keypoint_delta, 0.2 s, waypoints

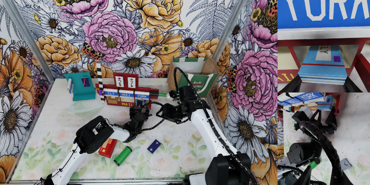R 118 696 443, -57 75 33, 80 59 6, 42. L 16 831 594, 12 17 98, 99 2 -13, 69. Camera 885, 1 76 65, 100 -1 0

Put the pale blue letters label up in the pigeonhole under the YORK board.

R499502499498499501505505495 L494479461497507499506503500
